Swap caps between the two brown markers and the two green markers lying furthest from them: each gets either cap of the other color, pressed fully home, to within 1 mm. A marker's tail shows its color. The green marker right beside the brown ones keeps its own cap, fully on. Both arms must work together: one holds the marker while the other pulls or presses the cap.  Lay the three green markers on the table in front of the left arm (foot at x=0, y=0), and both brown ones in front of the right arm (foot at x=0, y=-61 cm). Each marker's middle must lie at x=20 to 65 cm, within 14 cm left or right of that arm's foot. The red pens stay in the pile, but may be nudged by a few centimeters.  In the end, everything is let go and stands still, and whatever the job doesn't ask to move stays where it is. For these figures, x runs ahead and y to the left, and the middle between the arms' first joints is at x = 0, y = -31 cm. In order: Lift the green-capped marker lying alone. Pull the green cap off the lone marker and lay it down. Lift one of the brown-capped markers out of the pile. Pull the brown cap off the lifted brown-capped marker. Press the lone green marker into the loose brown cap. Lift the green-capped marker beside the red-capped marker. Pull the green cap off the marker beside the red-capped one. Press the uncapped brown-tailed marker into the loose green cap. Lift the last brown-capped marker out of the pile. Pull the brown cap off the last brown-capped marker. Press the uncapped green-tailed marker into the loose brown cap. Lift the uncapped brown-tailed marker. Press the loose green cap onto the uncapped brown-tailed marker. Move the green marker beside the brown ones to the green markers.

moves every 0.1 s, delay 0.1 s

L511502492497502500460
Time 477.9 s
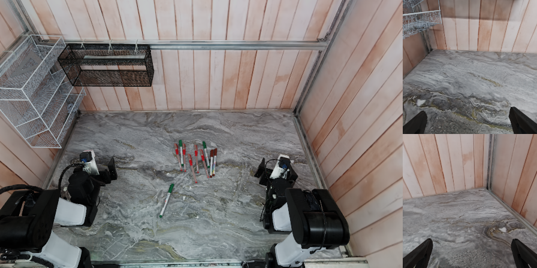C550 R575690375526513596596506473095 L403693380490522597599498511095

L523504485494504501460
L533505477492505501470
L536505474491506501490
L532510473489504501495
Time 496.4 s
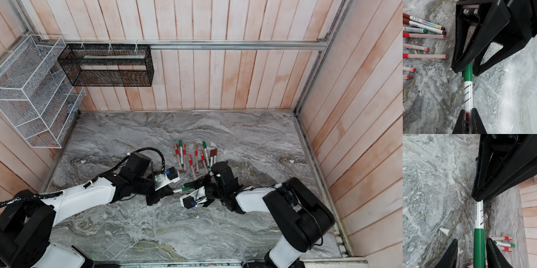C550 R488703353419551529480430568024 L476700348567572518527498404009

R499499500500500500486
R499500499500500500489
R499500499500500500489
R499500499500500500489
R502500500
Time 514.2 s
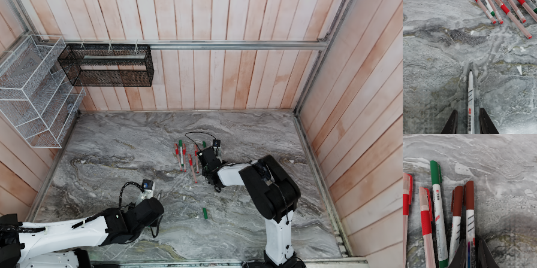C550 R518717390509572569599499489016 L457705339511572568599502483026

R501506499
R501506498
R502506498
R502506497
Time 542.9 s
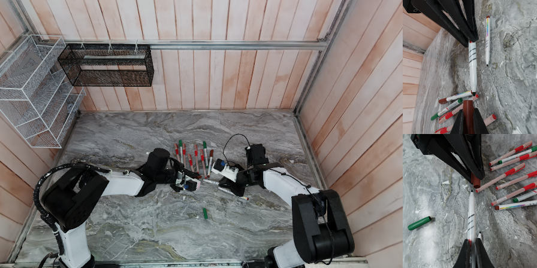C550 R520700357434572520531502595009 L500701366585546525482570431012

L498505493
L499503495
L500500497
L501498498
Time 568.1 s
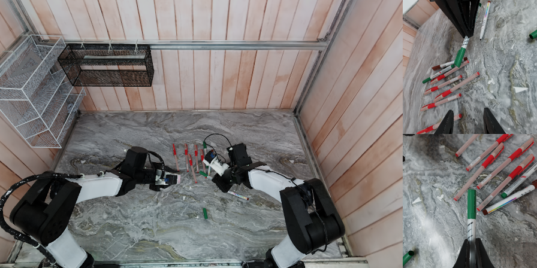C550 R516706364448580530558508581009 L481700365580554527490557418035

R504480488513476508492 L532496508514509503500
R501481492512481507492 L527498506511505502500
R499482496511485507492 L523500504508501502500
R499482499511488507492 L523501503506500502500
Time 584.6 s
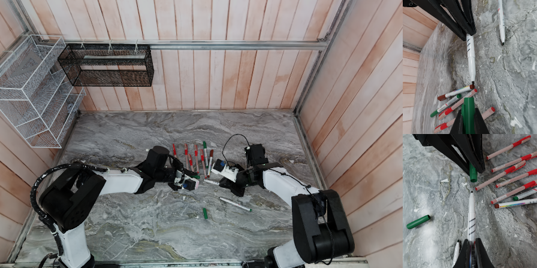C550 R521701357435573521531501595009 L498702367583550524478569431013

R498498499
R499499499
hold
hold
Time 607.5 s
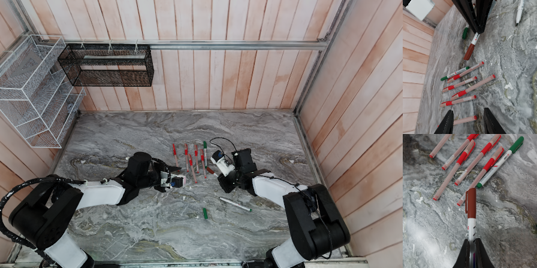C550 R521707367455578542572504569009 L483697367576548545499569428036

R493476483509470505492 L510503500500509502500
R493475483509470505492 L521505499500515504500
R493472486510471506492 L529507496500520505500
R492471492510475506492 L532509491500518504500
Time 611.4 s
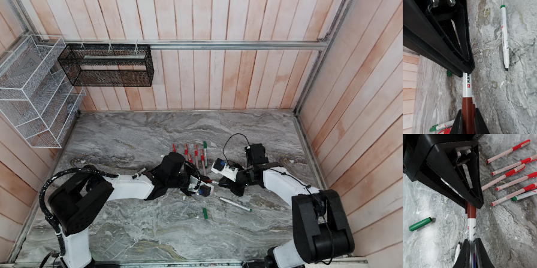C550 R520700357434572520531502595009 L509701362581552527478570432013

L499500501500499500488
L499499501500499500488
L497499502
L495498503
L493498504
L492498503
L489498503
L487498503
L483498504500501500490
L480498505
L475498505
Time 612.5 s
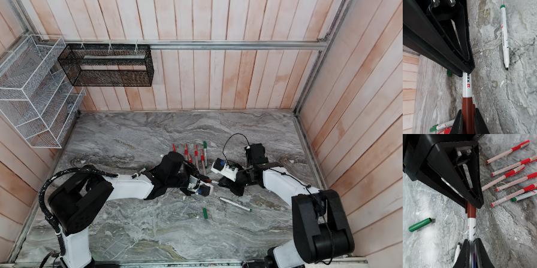C550 R520700357433572521531502595009 L509701362581552526478570432013

R502502499 L472498506
R503503498 L471499505
R504504498 L470502507
R505505498498501497492 L471503508500497502490
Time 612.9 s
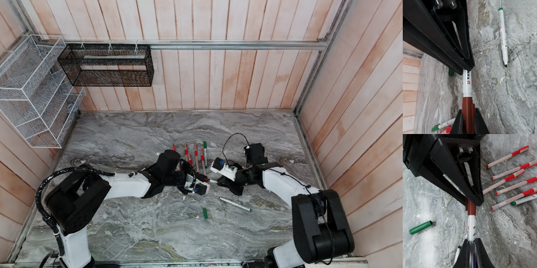C550 R519699358432571521530501595009 L506700363583550525478570432013

R501503497 L479502504
R498501497 L485499500
R497500499 L486499497501501501490
R497499501 L487499495
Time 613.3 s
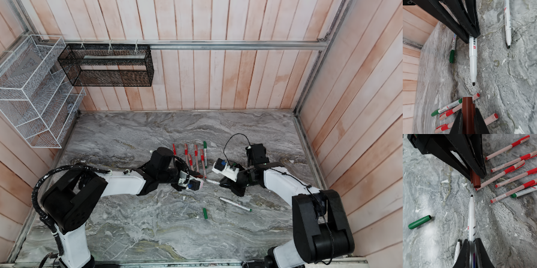C550 R521700357435573520532503595009 L500701367581552528480569430013

R497499501 L490498493
R497499501 L493496493
R497499501 L494496492
R498499502 L494496492
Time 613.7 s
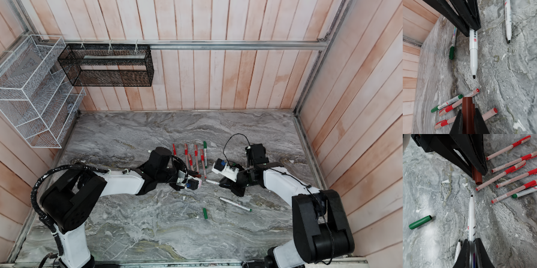C550 R521700357434573520532503595009 L499702368580552529481569430013

R499499502 L494496492
L496496493
L498499494
L499502496
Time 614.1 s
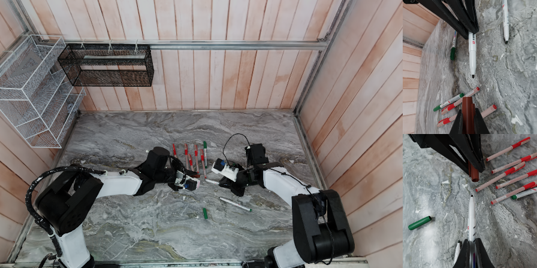C550 R521700357434573520532502595009 L497700367581551529480570432013

L499503497
hold
hold
hold
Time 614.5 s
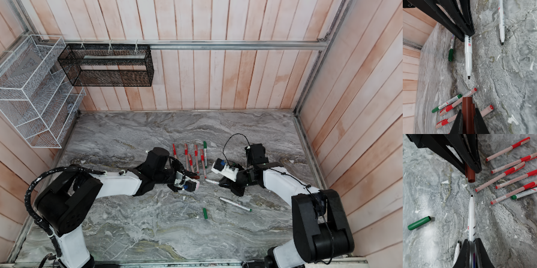C550 R521700357434573520532502595009 L497701366581552527479569431013

hold
R509501498
R519503496500502501492
R531511493500505501492
R537518490500507500492
R529514491501505500492
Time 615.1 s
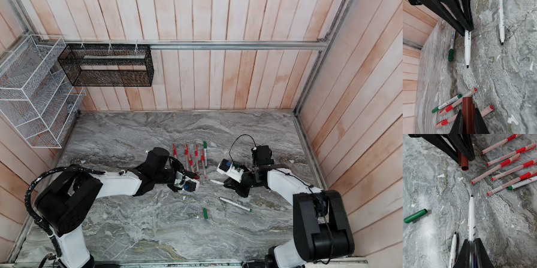C550 R527703356435573522536504593009 L497701366581552527479569431013

R520514496503503500492
R515518499504501501492
R509524498504500501492
R506528499
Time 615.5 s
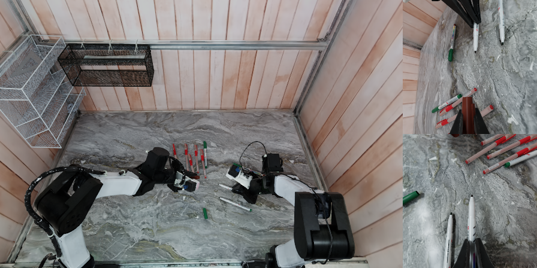C550 R534710354436573526541504591009 L497701366581552527479569431013

R501522500
R501515503503499500492
R500507503503499500492
R500503502
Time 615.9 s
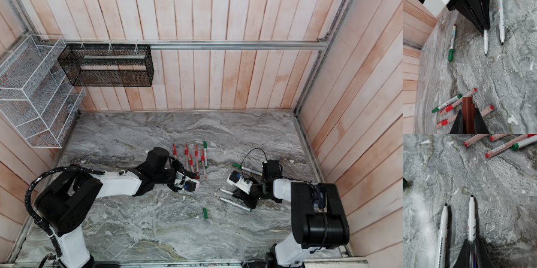C550 R535717354436573526541503591009 L497701366581552527479569431013

R501502499
R501502497
R501502496499500500518
R501502496499500500518
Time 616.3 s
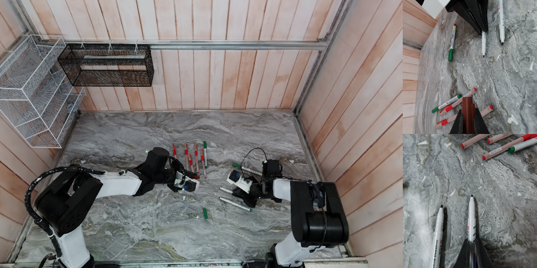C550 R535717355436572527541502591010 L497701366581552527479569431013

R501501496499500500515
R501500497
R501491497
R501481497
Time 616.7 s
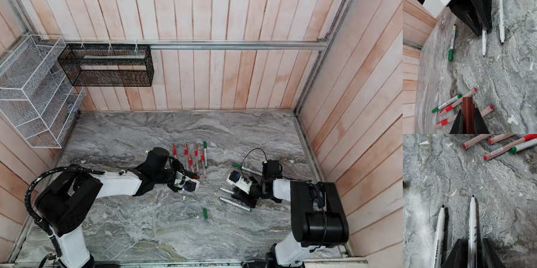C550 R535717355436572527540502591025 L497701366581552527479569431013

R504466494500500500520
R507454494501500500520
R513463487501500500511
R515479479
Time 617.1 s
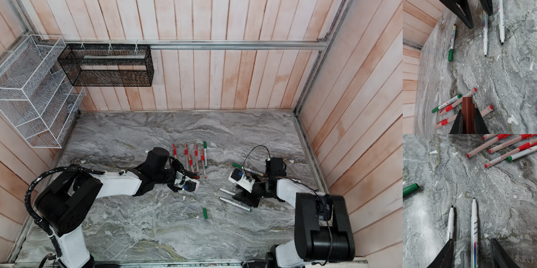C550 R536708353436572528541501591045 L497701366581552527479569431013

R515494472497499501500
R511499473497498501500
R506499477498497501500
R504498482500497501500
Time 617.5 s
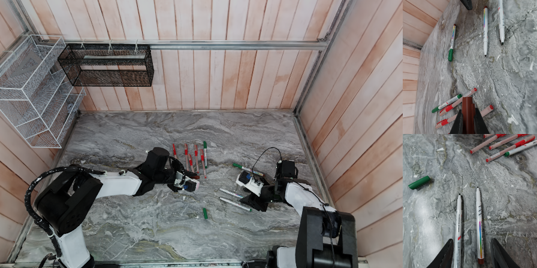C550 R542706347437573528542502591045 L497701366581552527479569431013

R503498486
R503499487
R503499489
R503499490
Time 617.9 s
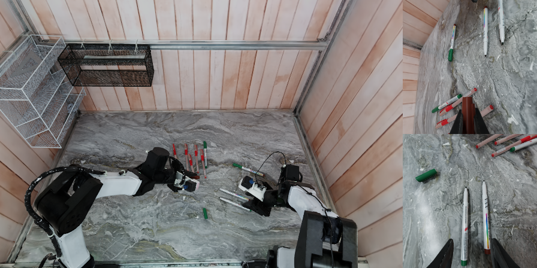C550 R544706343437573528541501591045 L497701366581552527479569431013

R503498490
R502498491
R500497493
R498497495
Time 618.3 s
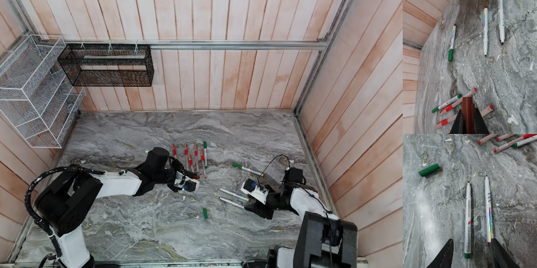C550 R545707341437573528541501591045 L497701366581552527479569431013

R498496496
R498496497
R498496497
R498496497
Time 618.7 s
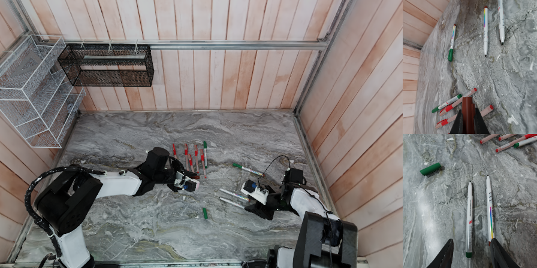C550 R545707341437572527540500592045 L497701366581552527479569431013

R498497498
R499498498
hold
hold
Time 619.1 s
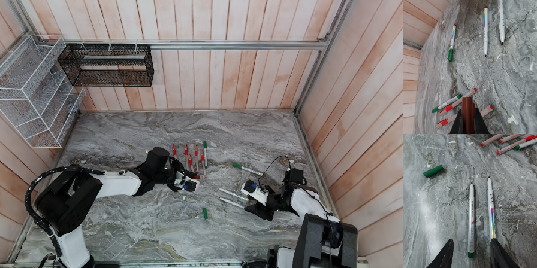C550 R545706340436572527540501592045 L497701366581552527479569431013

hold
hold
hold
R491505504500500500482
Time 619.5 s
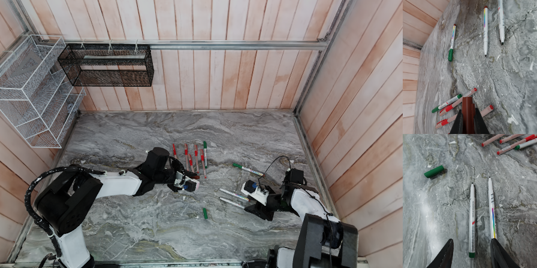C550 R545706340436572527540502592045 L497701366581552527479569431013

R481510508500499500482
R477516510500500500490
R479521514
R489523515500504499500
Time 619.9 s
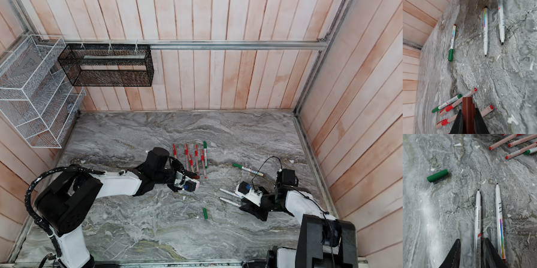C550 R539709340434571524536502593028 L497701366581552527479569431013

R495523514501504498500
R500520514502504497500
R502520511502503497500
R502515509501503497500
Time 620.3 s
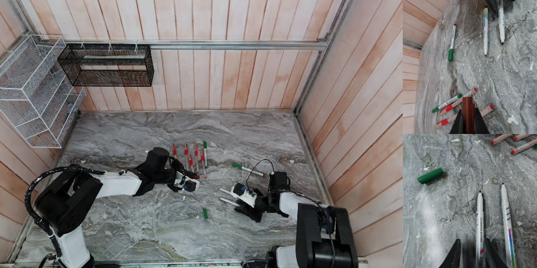C550 R536715341433570524538504593028 L497701366581552527479569431013

R503510507501502496500
R503507506501502496500
R503507504500502496500
R502507503499502496500
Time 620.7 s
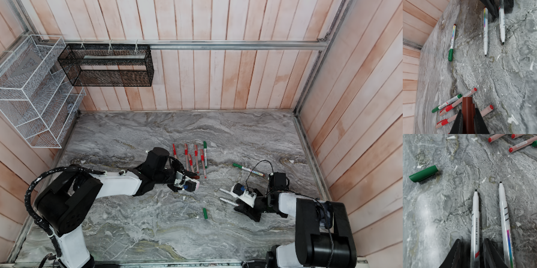C550 R536717342433570526538502592028 L497701366581552527479569431013

R502507502499502496500
R503505501499502497500
R504503500498502497500
R503503499498501497472
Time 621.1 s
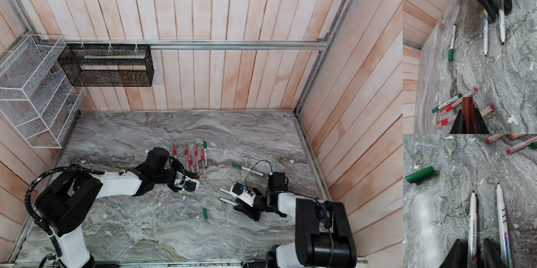C550 R536717343434570527539501592028 L497701366581552527479569431013

R503503499498501497472
R503503499498501497490
R503503499498501497492
R503503499499501497492
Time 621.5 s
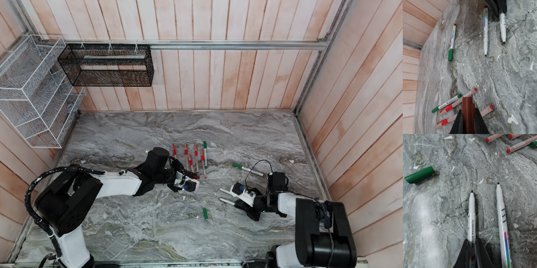C550 R536717343434570527539501592009 L497701366581552527479569431013

R503503500499501497492
R503493500
R503482500
R503472500
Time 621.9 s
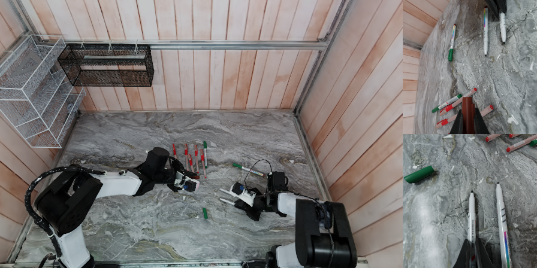C550 R537716343437573526540502592009 L497701366581552527479569431013

R500463501
R488459509501498503492
R478460514501496504492
R479470512500496505492
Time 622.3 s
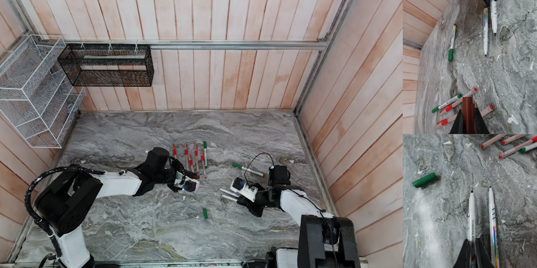C550 R537708344439575526539500592009 L497701366581552527479569431013

R477478516500497505492
R476486518499497505492
R473488520500496505492
R476486523503497505492
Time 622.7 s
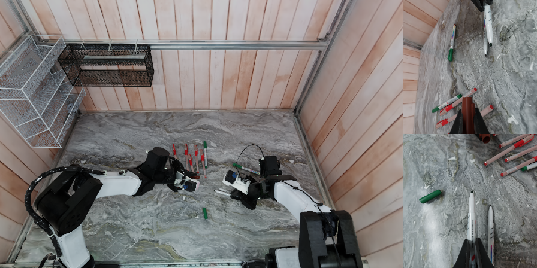C550 R530704347438576520535503594009 L497701366581552527479569431013

R481485522505499505492
R483484521505499506492 L501501501
R485485519505499506492 L501501501499501499490
R485485518505498506492 L501501502
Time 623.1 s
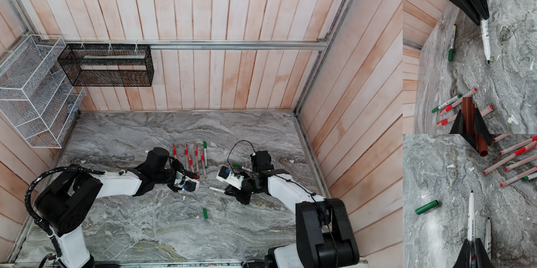C550 R526704351438576519534504594009 L497701366581552527479569431013

R485485516505498505492 L501501502499502499490
R486485516505498505492 L503502501499503498490
R486485516505498506492 L504502501499504498490
R487486516505498506492 L505502500498505498490
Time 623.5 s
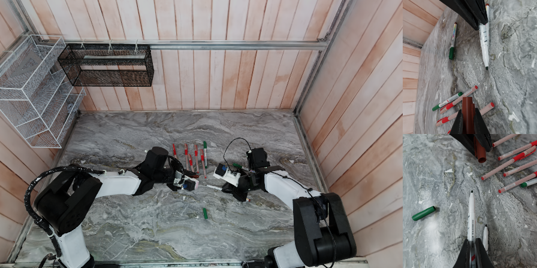C550 R523704353438576518533504594009 L496701366581552528479569431013

R489486514505498506492 L505502500498504498490
R490486512505498506492 L506502500499504498490
R492486511505498506492 L506502500499503498490
R492486510505498506492 L505502500499503499490
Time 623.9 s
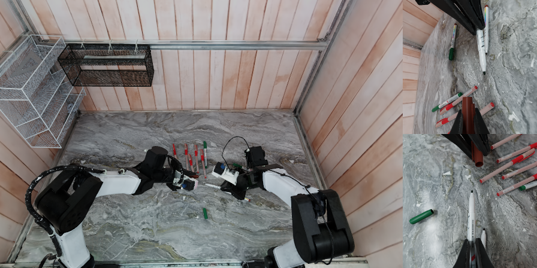C550 R522704354438576518532504595009 L496701367582551526479569431013

R492486510505498506492 L504501500
R492486510505498506492 L503498500
R492487508504498505492
R493491504503498505492
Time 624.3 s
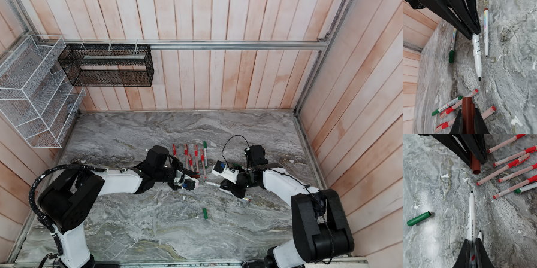C550 R521702357437575520532502595009 L498701367583550524478569431013

R495495501501498504492 L500502499
R497498499 L499502500
R499499498 L499502500
hold
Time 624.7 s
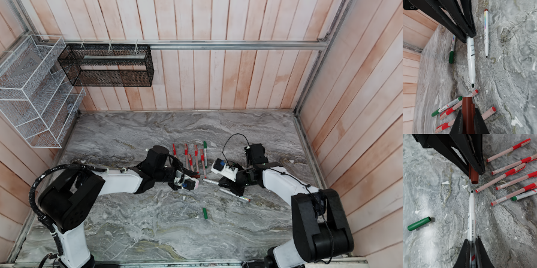C550 R520700357434572520531502595009 L498701367583550524478569431013

hold
hold
hold
L501502498499500499490
